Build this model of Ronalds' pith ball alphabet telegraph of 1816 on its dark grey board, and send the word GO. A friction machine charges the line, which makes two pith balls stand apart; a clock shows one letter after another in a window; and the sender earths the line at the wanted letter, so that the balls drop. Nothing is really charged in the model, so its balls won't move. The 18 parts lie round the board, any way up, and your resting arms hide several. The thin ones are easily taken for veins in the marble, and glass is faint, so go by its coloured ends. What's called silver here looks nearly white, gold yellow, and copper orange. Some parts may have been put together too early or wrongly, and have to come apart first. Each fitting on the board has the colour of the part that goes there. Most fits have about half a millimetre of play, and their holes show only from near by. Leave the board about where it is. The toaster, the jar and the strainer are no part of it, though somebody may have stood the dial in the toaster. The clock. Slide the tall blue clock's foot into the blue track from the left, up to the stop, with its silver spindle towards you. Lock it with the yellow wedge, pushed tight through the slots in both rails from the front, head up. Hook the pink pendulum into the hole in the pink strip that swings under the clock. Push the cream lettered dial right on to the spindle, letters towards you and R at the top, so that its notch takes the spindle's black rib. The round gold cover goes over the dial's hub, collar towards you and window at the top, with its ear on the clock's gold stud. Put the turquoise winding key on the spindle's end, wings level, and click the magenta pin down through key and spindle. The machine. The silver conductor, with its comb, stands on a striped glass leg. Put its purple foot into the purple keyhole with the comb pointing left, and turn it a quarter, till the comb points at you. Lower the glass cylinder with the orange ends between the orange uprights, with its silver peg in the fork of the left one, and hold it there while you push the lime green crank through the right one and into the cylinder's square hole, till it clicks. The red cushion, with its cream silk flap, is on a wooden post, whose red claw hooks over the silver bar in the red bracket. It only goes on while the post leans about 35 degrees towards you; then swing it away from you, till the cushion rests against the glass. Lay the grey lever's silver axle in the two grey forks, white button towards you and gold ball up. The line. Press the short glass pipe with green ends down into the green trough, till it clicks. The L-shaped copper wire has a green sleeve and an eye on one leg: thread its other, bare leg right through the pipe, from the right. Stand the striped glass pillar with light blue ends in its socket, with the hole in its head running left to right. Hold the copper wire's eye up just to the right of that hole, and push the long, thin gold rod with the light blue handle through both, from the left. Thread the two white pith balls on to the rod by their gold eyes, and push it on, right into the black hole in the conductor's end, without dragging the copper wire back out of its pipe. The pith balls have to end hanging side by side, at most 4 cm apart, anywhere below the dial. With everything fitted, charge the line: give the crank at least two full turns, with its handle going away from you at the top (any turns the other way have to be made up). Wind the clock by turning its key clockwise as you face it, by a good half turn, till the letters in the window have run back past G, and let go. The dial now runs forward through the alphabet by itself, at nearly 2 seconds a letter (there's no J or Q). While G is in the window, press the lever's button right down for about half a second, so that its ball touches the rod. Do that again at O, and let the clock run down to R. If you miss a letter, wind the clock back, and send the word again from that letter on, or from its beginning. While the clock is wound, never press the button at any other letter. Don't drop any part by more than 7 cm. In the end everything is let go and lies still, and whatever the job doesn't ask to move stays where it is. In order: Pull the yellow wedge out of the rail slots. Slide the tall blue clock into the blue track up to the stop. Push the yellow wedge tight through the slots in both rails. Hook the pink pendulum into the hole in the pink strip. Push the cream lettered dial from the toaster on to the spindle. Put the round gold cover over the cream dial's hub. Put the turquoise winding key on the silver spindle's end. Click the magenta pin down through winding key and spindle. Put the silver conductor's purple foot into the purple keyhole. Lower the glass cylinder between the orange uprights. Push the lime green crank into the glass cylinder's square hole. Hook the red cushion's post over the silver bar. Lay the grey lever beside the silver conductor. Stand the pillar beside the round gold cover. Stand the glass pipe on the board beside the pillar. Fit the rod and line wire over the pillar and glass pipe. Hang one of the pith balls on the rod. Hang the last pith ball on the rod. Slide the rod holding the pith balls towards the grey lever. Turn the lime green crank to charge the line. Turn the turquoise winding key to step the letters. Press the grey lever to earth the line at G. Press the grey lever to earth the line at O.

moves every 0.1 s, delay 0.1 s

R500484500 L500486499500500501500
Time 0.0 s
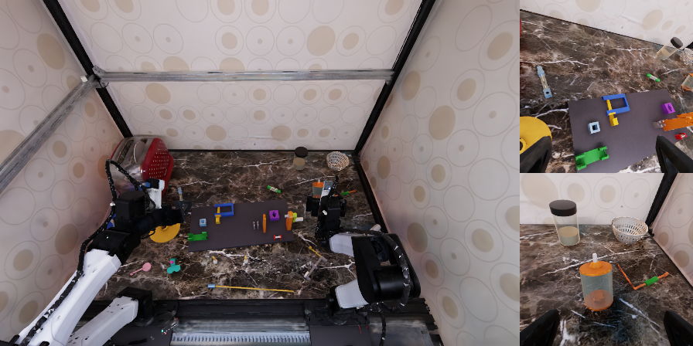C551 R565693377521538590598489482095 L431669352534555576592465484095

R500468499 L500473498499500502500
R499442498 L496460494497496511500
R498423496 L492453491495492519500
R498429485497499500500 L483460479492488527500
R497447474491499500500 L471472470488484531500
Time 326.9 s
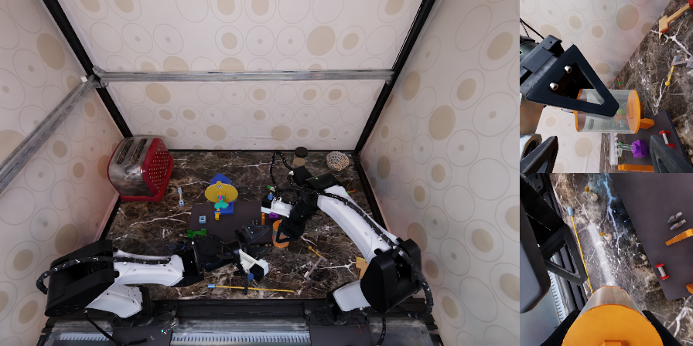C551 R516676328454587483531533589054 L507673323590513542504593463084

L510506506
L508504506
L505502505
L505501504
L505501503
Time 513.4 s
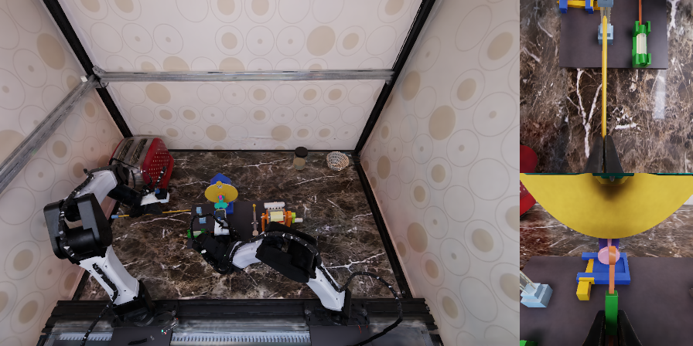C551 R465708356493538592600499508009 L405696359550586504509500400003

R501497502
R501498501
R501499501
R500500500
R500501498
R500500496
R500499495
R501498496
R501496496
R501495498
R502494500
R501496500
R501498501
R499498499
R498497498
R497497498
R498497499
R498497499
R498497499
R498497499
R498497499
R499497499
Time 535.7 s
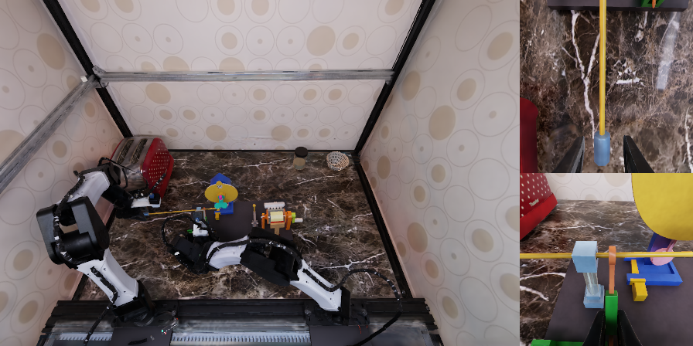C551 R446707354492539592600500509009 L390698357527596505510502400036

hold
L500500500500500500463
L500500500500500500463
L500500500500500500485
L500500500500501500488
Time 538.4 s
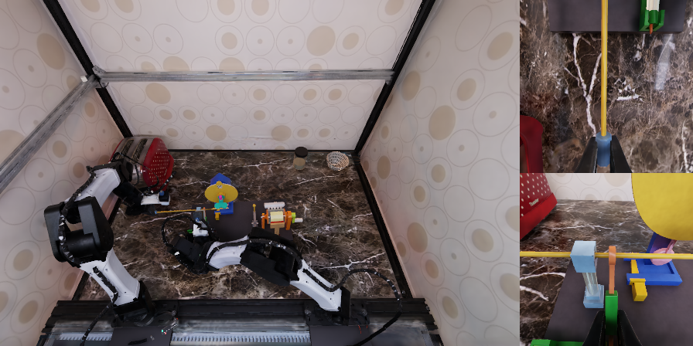C551 R446707354492539592600500509009 L399697359526597502508500400012

L509500499
L508500499
L508500499
L508500499
L508500499
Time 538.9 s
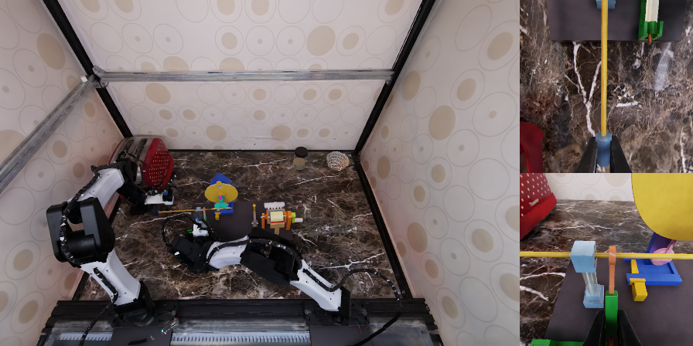C551 R446707354492539592600500509009 L402696359526597502508500400012

L508500500
L509500500
L508501499
L508501499
L508500499
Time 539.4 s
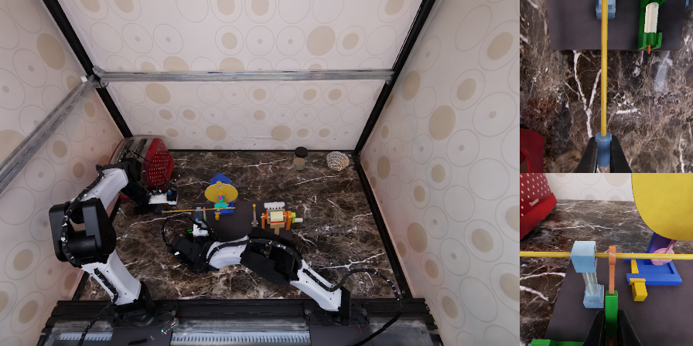C551 R446707354492539592600500509009 L405696359525597502508500400012

L508500500
L508500500
L508501500
L508501500
L508500500
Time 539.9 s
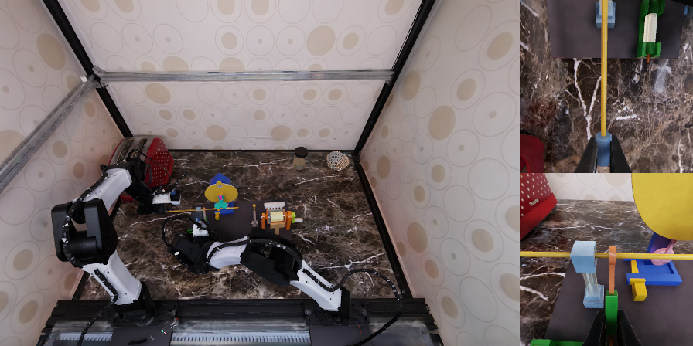C551 R446707354492539592600500509009 L408696359525597502508500400012

L509500500
L508500500
L508501500
L508501500
L507500500
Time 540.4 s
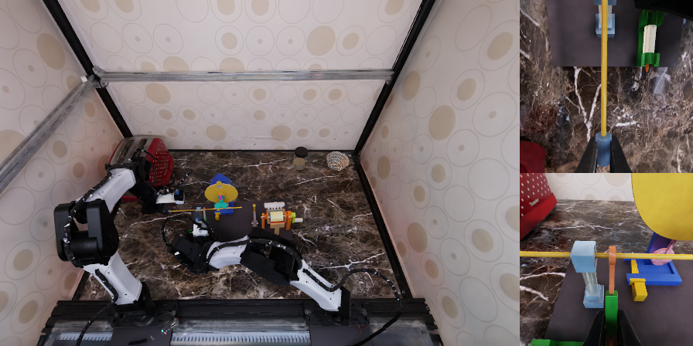C551 R446707354492539592600500509009 L411696360525597502508500400012

L505500499
L502500499
L501501499
hold
hold
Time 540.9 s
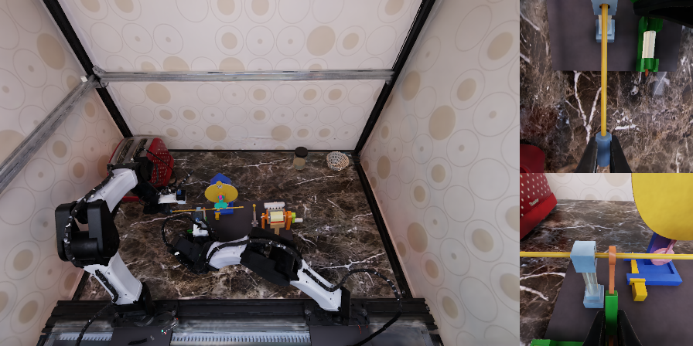C551 R446707354492539592600500509009 L413696360525597502508500400012

hold
hold
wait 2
R499500500500500500514
R499500500500500500512
R499500500500500500510
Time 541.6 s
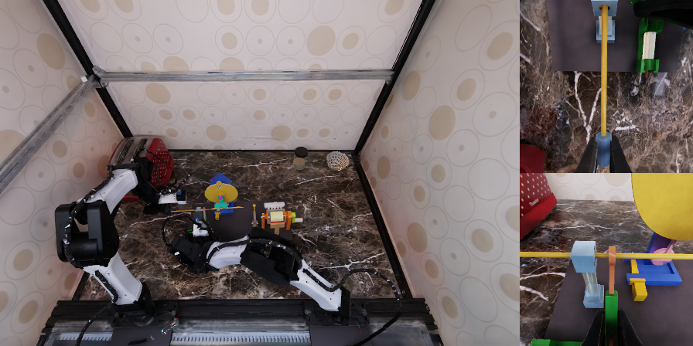C551 R446707354492539592600500509015 L413697359525597502508500400012

hold
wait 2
R500497492
R501495486
R502493483
R504492487
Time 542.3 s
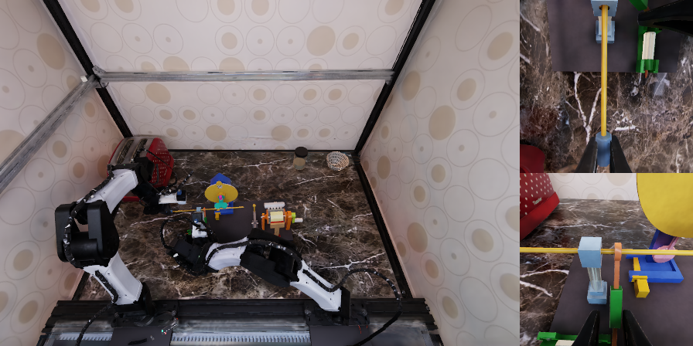C551 R445707352491540591599500510020 L413697359525597502508500400012

R507491491
R509491493501503499500
R510492493501503499500
R510493492502503499500
R509492492502503499500
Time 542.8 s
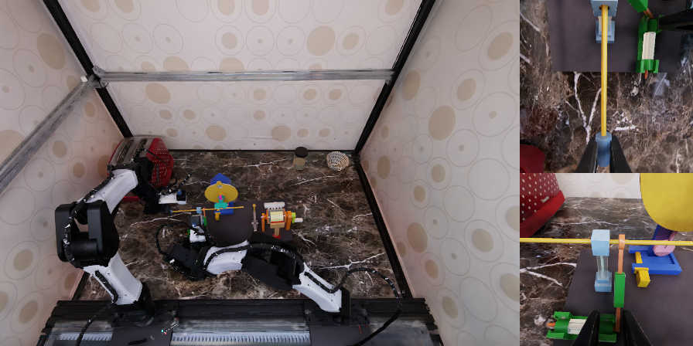C551 R444706347489541591599500512020 L413697359525597502508500400012

R510492492502503499500
R511494494502503498500
R511495497502503498500
R511496499502503498500
R511497500502503498500
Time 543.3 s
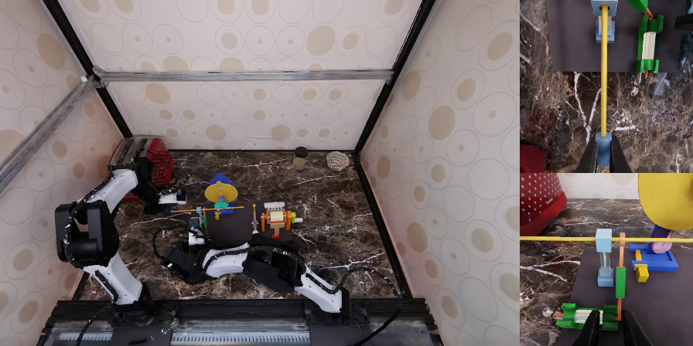C551 R444704345489540591599501512020 L413697359525597502508500400012

R510497500502503498500
R508497500502503498500
R505498500
R503500500
hold
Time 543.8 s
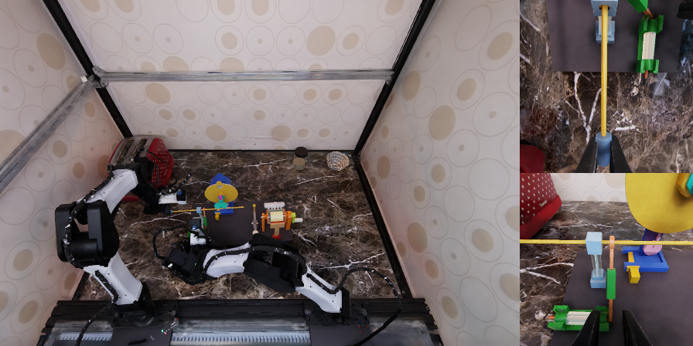C551 R447703345492539592600499509020 L413697359525597502508500400012

hold
hold
hold
R500495487499495500500
R500490475498491501500
R505484462497482501508
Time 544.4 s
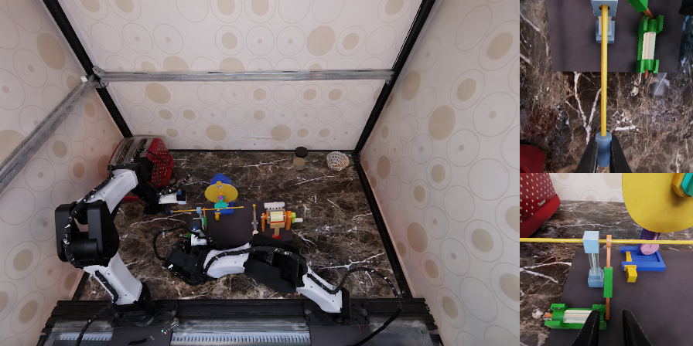C551 R448703343492539592600498509020 L413697359525597502508500400012

R505478456496475503508
R513484460495469503510
R514489466494466503506
R514501473495465502508
R512507476495465502505
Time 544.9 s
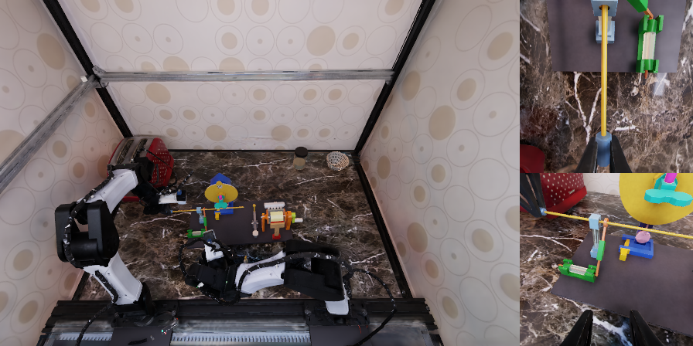C551 R461698328468544584593497537034 L413697359525597502508500400012

R505516476496468503500
R501520474496471503500
R492522474497476504500
R488522475497480504500
R484520478497484504500
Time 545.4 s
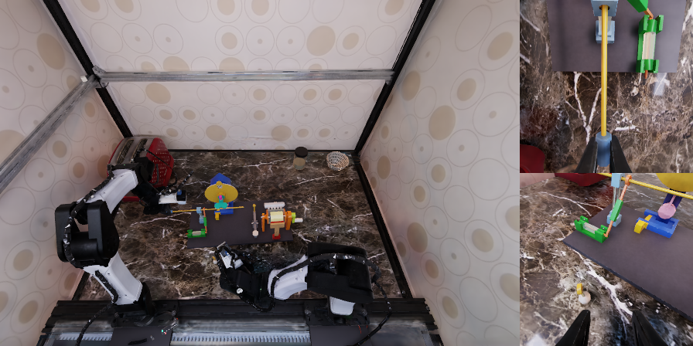C551 R470706319446550568577497563037 L413697359525597502508500400012

R483525478497487501500
R486521482498490500500
R489513488498492501500
R491506494499494502500
R492505496499495502500
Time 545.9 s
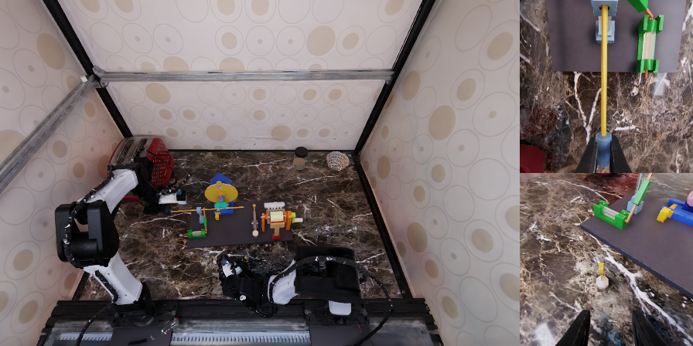C551 R468712314440551562571498570037 L413697359525597502508500400012

R493506496499495501500
R494507496499496500500
R496507497499496500500
R497504498
R498501499
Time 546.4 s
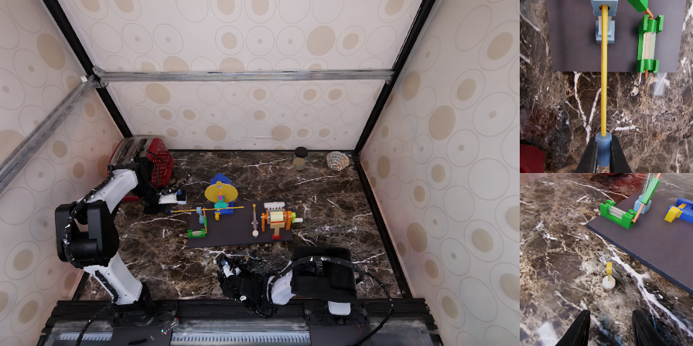C551 R466713313438551560569499572037 L413697359525597502508500400012

hold
hold
hold
hold
R496505507
R492508514500502499500
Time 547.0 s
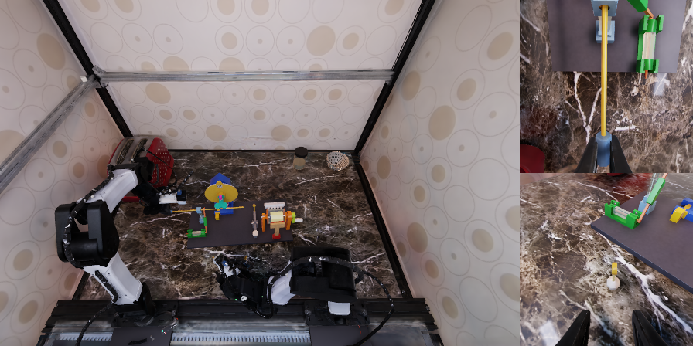C551 R466713313436550558568500574037 L413697359525597502508500400012

R491506513
R487502513
R485499511501500503500
R485501512
R489500509
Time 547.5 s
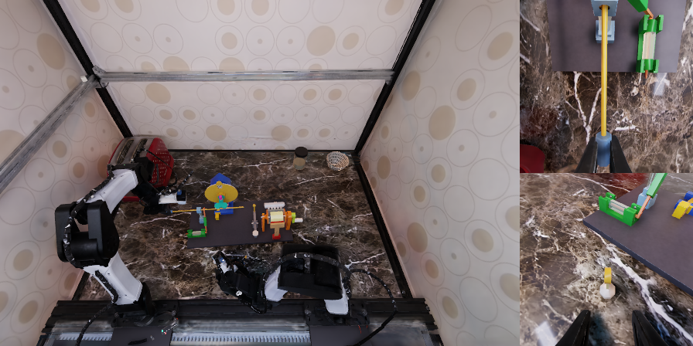C551 R463718317439552560569498572037 L413697359525597502508500400012

R489497507
R488496506501500503500
R488498508
R489500508
R489500508
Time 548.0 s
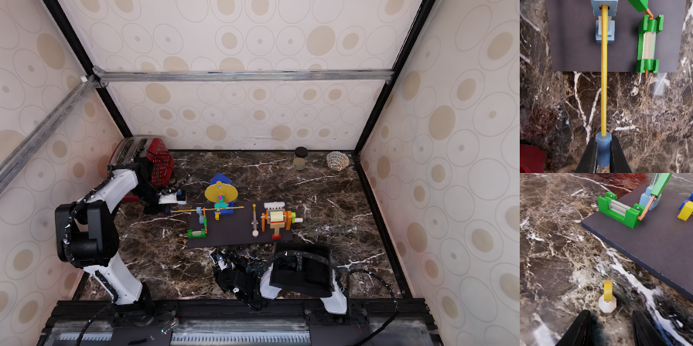C551 R461719319438551560569498573037 L413697359525597502508500400012

R491500507
R493500505
R496500503
R497500502
R498500502
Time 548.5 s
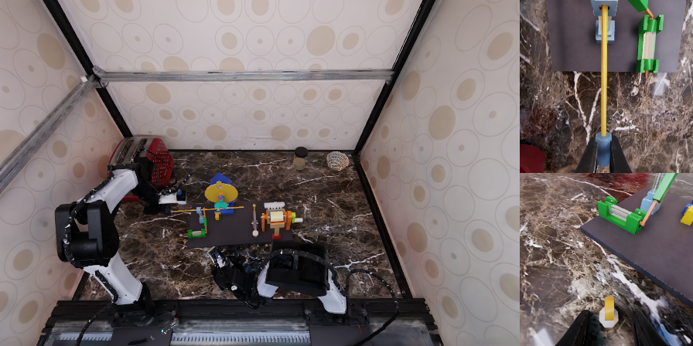C551 R459719321437550560569499572037 L413697359525597502508500400012

R498500502
R498499502
hold
hold
hold
hold
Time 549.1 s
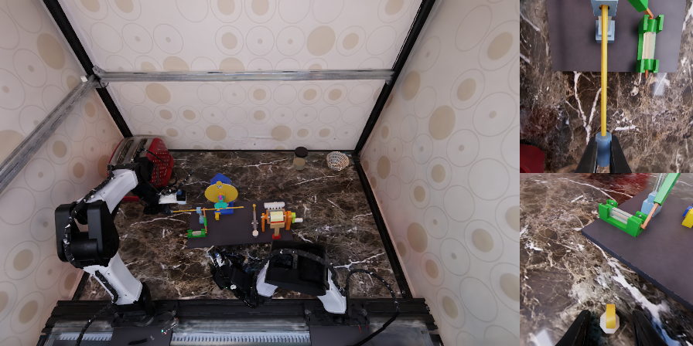C551 R458719321437550560569500572037 L413697359525597502508500400012

R501501500500500499468
R500500500500500500468
R500500500500500500485
R500500500500500500492
R500500500500500500492
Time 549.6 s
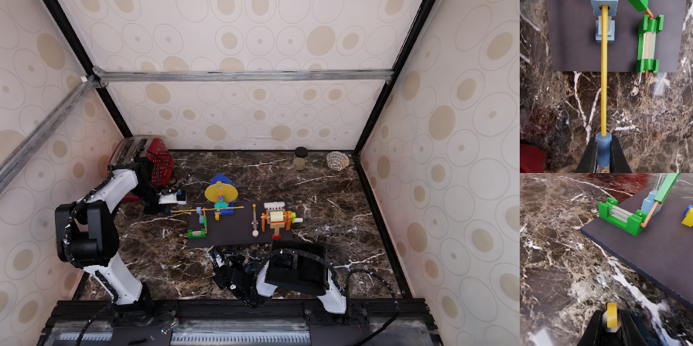C551 R458719321438550560569499572015 L413697359525597502508500400012

R500500500500500500492
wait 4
R502492500499500499490
R504484500499501497490
R506476501499502497490
R505467503500504499490
